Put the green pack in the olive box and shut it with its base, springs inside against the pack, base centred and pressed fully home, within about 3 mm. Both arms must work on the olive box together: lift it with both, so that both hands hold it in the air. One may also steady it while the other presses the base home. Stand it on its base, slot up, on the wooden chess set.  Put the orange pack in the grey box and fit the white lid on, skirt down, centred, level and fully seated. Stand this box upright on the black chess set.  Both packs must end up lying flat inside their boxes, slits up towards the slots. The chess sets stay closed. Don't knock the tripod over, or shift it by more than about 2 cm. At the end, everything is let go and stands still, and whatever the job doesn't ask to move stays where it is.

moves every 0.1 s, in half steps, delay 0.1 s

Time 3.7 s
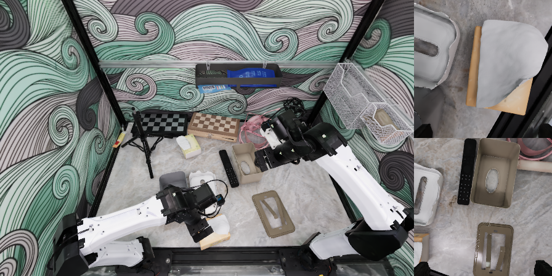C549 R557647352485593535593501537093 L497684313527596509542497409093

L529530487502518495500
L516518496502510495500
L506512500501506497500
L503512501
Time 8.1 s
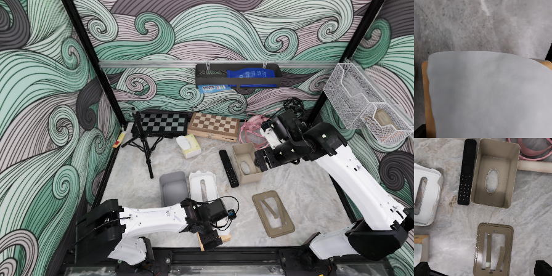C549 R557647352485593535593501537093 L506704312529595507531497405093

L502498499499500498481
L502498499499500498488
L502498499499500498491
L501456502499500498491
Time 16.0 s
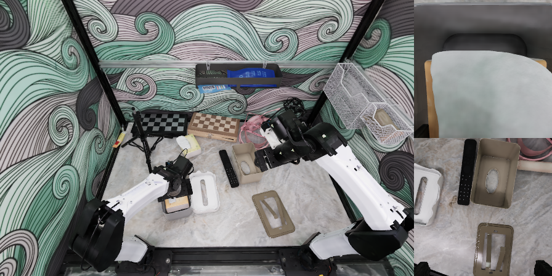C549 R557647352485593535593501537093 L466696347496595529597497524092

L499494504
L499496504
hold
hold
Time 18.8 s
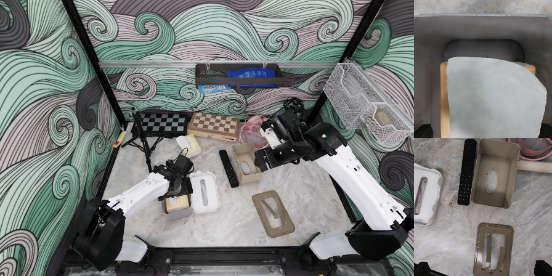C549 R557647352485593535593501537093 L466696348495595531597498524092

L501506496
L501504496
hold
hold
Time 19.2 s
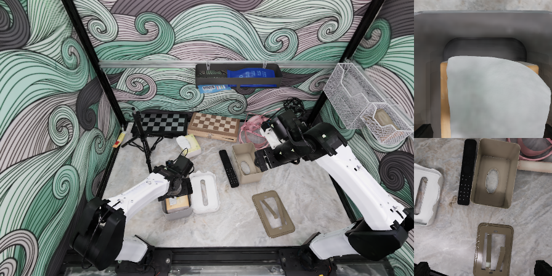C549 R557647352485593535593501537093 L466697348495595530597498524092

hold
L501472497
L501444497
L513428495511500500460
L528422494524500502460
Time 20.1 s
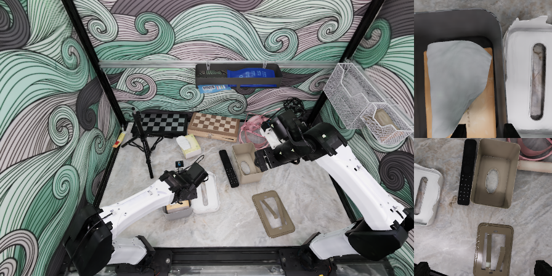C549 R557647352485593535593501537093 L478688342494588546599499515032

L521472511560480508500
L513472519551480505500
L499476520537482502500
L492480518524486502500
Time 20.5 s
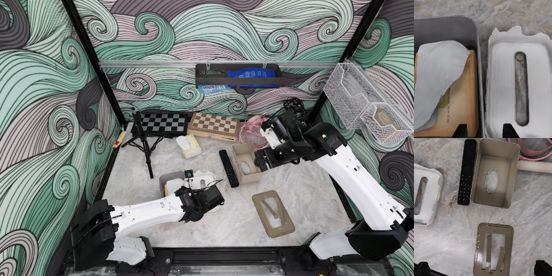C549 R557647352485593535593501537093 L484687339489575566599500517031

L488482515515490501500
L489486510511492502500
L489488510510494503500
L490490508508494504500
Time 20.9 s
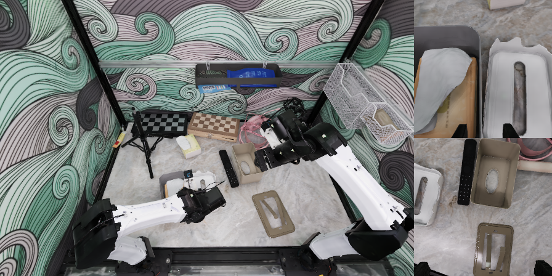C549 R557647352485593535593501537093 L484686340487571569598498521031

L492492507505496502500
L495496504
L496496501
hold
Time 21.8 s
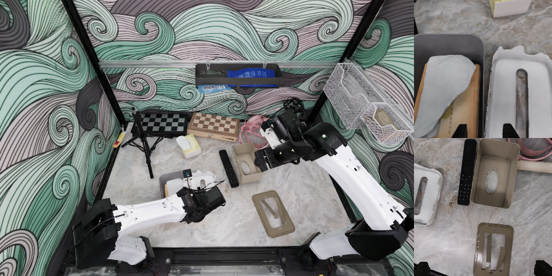C549 R557647352485593535593501537093 L482686342484568571597498524031

L496550536497506499500
L514554516497510497500
L518550508498510494500
L517544507500508494500
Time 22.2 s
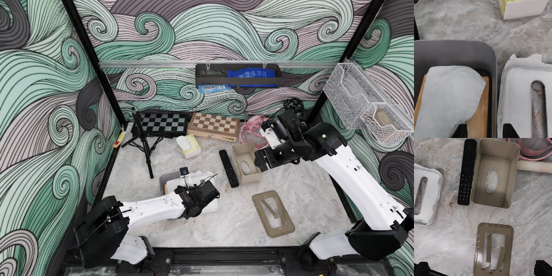C549 R557647352485593535593501537093 L479692347481568571597501525031

L517542505500506494500
L515530505498504494500
L514518503498504494500
L511510502498504494469
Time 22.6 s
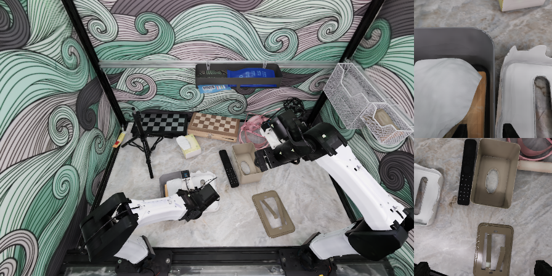C549 R557647352485593535593501537093 L479697348482567572597501524031

L509508501498504494469
L508510499496504495489
L506510498496504495500
L506510498496504495500
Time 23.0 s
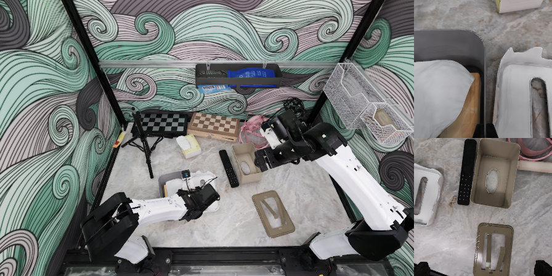C549 R557647352485593535593501537093 L480697348483567572597500523002

L506510498494502496500
L503470497
L503432497
L502406512497504497499
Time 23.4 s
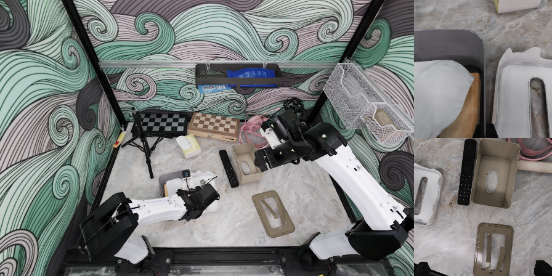C549 R557647352485593535593501537093 L480697348484568572597500522002

L503388531502508499499
R467536497498506501460 L496404572506516504499
R434574494496512499460 L496428601507524508499
R407606491496516499460 L500448630507532508499
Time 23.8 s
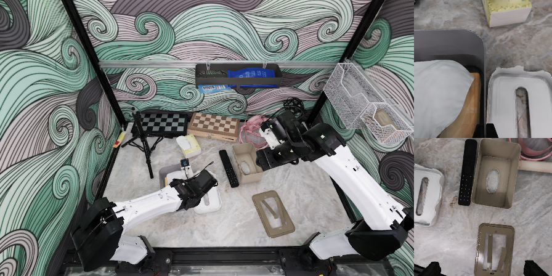C549 R555649351486593534593501537064 L480686354489571570598496520002

R399612496498522501471 L516456650510540505499
R400608506501528504480 L531452663513546502499
R399604509504530505494 L538446669517550500499
R399604509504532505500 L541438672519550500499
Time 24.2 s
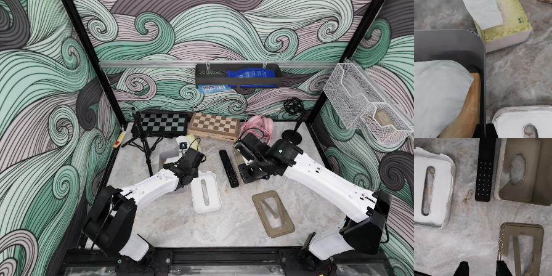C549 R539668347490595529595500533025 L477687374496575567600499507002

R398606507504532505500 L539434673521550499499
R408598505504528505500 L537434672523550498499
R421588505503526503500 L535432672524548496499
R444564505503522503500 L540424692535544490499
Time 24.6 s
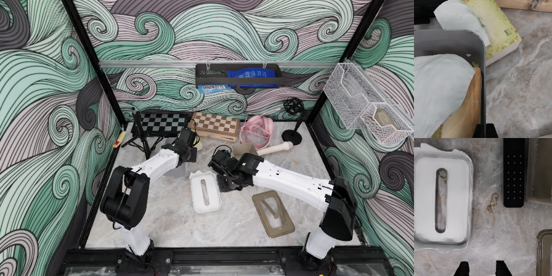C549 R523685346493596528597501522025 L477687392507581558599500487002

R459544504505518502500 L546430715545540484499
R477516506506514504500 L552438715557534481499
R486500507507510502500 L556442720567530480499
R495496508506506500500 L560446714575522479499
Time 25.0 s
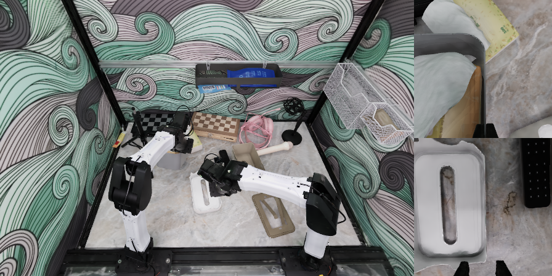C549 R516693345494596528599502516025 L474683397514590542597496475002

R498496507506504498500 L564448713580518480499
L565448710582516479499
L560442678572514481499
R500500500500500500500 L500500500500500500499
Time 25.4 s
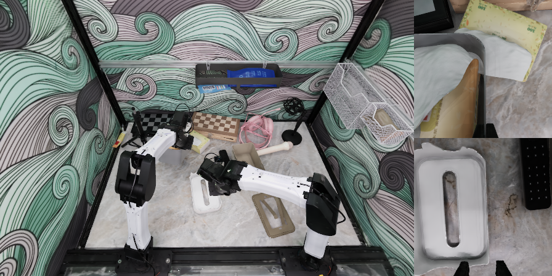C549 R516693346494595530599502514025 L474688406516588545596496472002

R500500500 L500500500
L501500491
L506498494
L508498493
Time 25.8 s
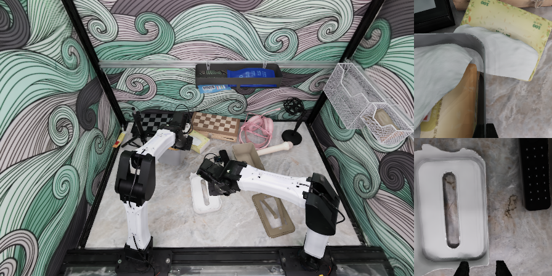C549 R516693346494595530599502514025 L473689406516588545596497471002

L509498495
L507498495
L507498495
L507498495
L505498496
L503498497
L503498497
L501498497
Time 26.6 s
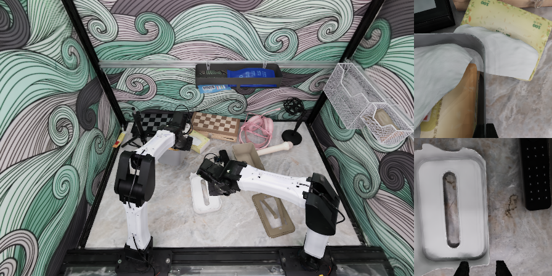C549 R516693346494595530599502514025 L473689406516588545596497471002

L501498497
L499472492508500497499
L500448487515502495499
L500428487523504492499
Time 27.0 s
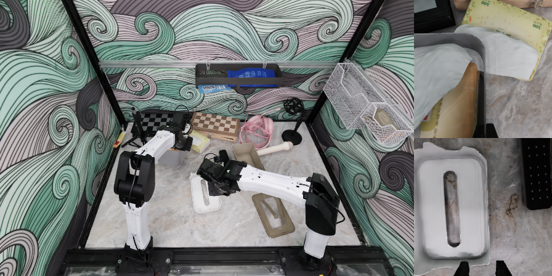C549 R515693346493595529599503514025 L473689405517588545596496472002

L499408498531506491499
L506400528540506492499
L510396552546506492499
L520410578550506491499
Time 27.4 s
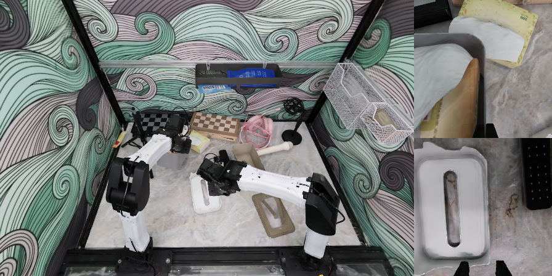C549 R515693346493595529599502514025 L473684400521585548595494471002

L527424592550506491499
L531434604550506492499
L533444616550506492499
L533450616549506493499
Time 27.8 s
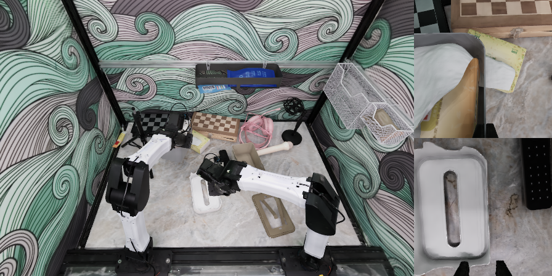C549 R515693346493595529599502514025 L476681407525577559595493469002

L532444612549506493499
L526436595545506494499
L523434581541506496499
L517432566537506497499
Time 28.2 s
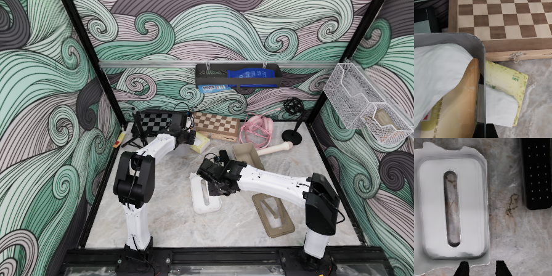C549 R515693346493595529599502514025 L479683416528570566594493467002

L512432555533504499499
L509434548530504500499
L508436546528504501499
L507438544528504501499
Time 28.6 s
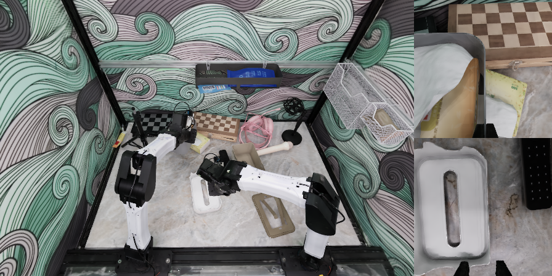C549 R515693346493595529599502514025 L480682418529568568594493467002

L507438544528504501499
L505446538526504501499
L504460528520502501499
L500480517511500500499
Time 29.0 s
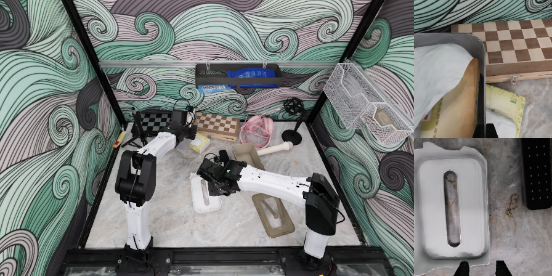C549 R515693346493595529599502514025 L481677422530562573593496465002

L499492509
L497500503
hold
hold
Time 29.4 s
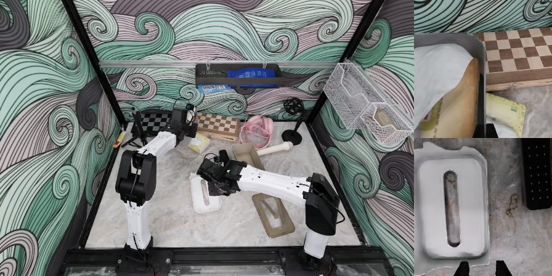C549 R515693346493595529599502514025 L481675423531559575593497464002

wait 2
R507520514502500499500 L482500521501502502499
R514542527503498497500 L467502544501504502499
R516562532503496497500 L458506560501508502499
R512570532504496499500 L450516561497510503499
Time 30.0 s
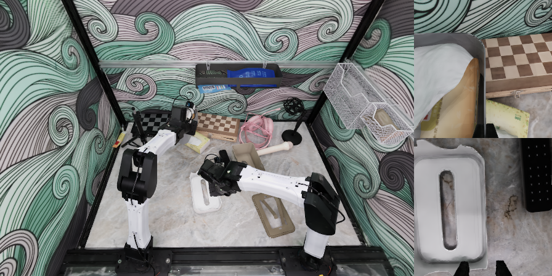C549 R517696347494595530599502515025 L480674428531557576593499463002

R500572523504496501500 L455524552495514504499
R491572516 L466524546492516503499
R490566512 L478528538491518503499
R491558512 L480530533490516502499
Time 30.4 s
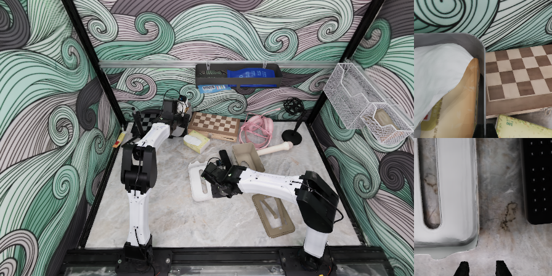C549 R519705350494595530599501516025 L471675440532556577592501461002

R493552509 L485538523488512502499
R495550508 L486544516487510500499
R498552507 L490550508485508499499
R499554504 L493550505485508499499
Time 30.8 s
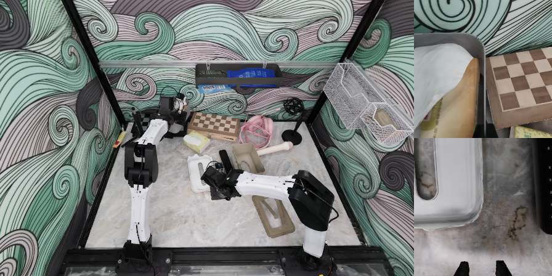C549 R518711350493595531599502516025 L468678447534557575591502458002

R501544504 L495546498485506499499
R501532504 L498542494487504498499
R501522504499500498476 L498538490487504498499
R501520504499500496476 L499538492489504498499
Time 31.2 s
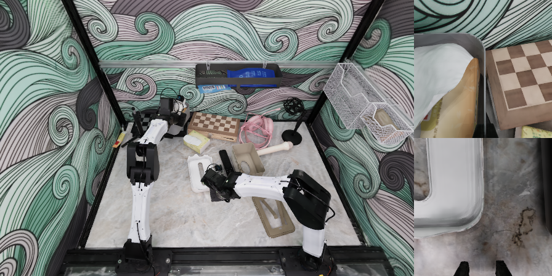C549 R517715350492595531599503517017 L467683449534560572590500457002

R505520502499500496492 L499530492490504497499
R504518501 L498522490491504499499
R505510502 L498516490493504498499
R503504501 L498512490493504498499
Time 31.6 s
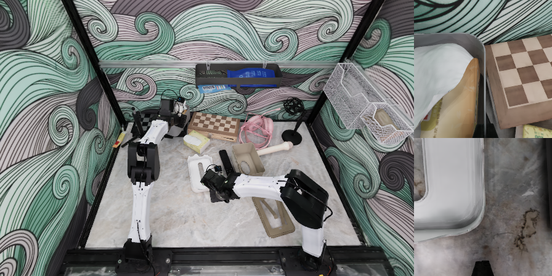C549 R518717351493595531599502517000 L467686449535562571590500456002

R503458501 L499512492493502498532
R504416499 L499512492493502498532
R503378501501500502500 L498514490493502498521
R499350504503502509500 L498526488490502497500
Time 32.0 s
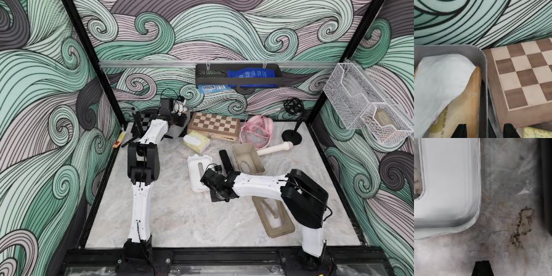C549 R518714351495595530599500517000 L467684449535560571590500455032

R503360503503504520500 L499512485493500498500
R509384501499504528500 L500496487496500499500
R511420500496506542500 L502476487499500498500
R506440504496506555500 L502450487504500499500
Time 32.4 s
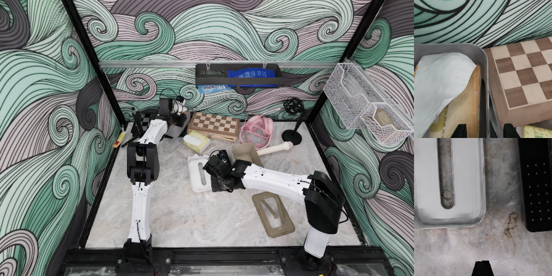C549 R518696353486593533598510514000 L467684449536561571589499455032

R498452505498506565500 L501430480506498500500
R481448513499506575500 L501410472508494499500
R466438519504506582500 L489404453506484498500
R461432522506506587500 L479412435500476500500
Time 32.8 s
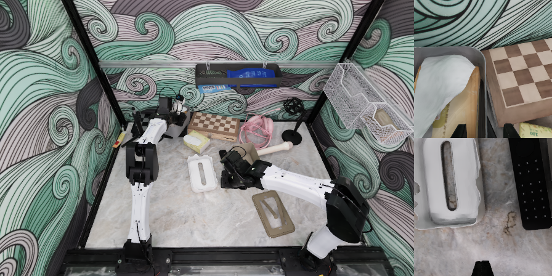C549 R522694354466589531594533508000 L466680447536560571589499455032

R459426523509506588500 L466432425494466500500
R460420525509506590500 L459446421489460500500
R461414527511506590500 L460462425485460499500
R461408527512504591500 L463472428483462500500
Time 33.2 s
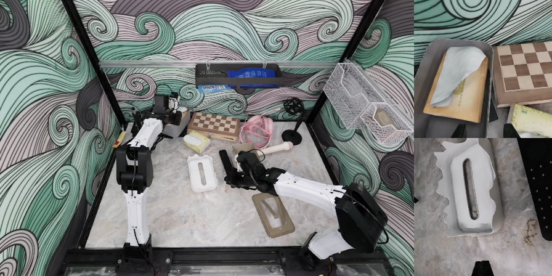C549 R522694357441573535578563500000 L461670437526562574594499467032

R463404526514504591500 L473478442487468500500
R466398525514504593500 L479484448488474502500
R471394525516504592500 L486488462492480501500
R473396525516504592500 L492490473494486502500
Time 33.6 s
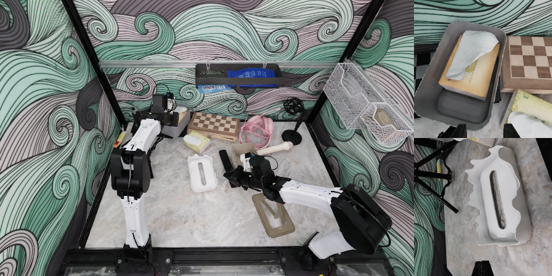C549 R520691361422548541550586495000 L458667431518566573598497479032

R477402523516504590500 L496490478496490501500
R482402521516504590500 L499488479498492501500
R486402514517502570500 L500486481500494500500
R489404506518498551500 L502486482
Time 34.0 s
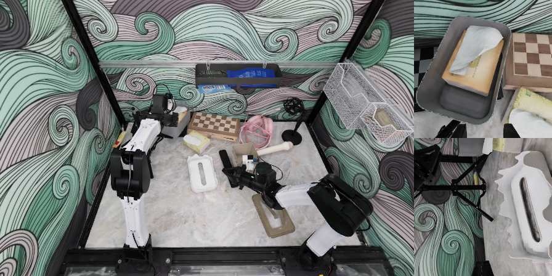C549 R517689365414520547518598492000 L457668429515567572598497482032

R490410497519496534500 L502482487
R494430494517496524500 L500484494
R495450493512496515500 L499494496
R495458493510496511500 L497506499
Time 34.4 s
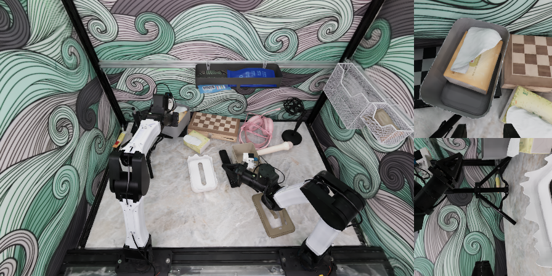C549 R516681366413505549504600496000 L458665428514566574599497484032

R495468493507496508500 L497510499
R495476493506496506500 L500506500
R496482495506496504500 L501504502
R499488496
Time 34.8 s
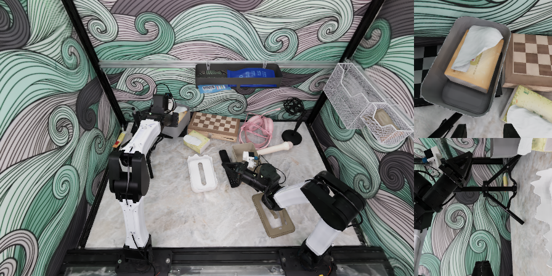C549 R516678366412501548500600499000 L457666427513567573599497484032

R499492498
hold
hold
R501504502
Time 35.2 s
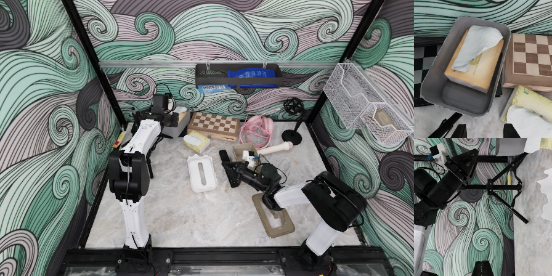C549 R516676365412498547499600501000 L457666427513567573599497484032

R501506502
R499506503
R499506503
R501504502
R501506502
R501504502
R501504502
R496514506499498475524
R493522509500494453524
R488526509500490436517
R489532506501488425500
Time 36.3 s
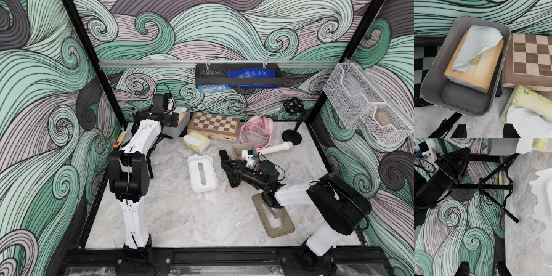C549 R515677366411508546510600502024 L457666427513567573599497484032

R492558503495488417500
R497578499489488410500
R502584495488488409500
R505580492490488408500
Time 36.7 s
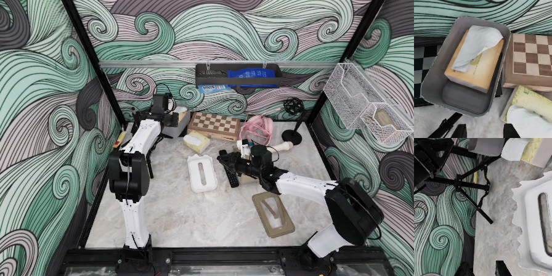C549 R513677370416535541541591507024 L457666427513567573599497484032

R510584492492490407500
R516592492491492403500
R522590490491492403500
R524580491491492405500
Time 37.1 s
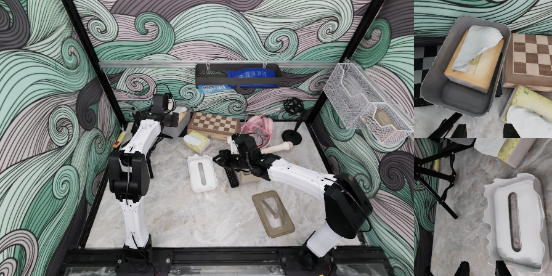C549 R511681372433565537572569511024 L457666427513567573599497484032

R530572494493492405500
R531568493495492404500
R535566492495492404500
R539562490495492404500
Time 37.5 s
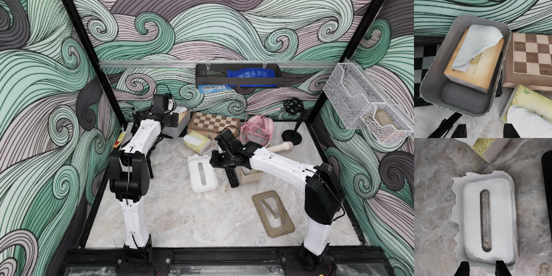C549 R509687373461585534592536516024 L457666427513567573599497484032

R545550488495496427500
R548536485494498449500
R549524482496502465500
R535514490498502477500
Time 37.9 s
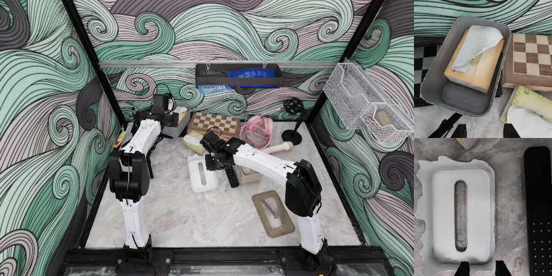C549 R512692373485594532598509519024 L457666427513567573599497484032

R523510494498502484500
R518508496500502487500
R511508496498502490500
R506508498500500494500
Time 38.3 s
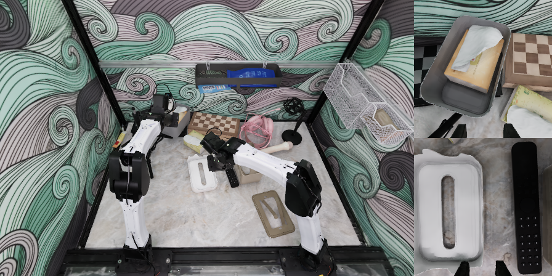C549 R515692372491594532598503518024 L457666427513567573599497484032

R501508497
R499504496
hold
hold
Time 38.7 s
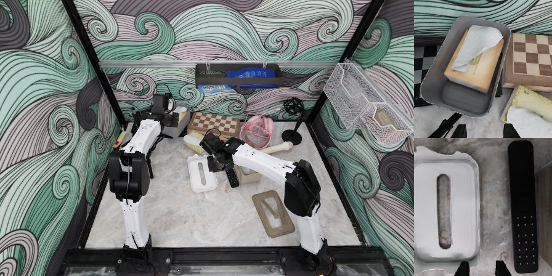C549 R515692372493595532598501518024 L457666427513567573599497484032

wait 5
R500524511
R498546524
R497568527
R492576526
R495568521
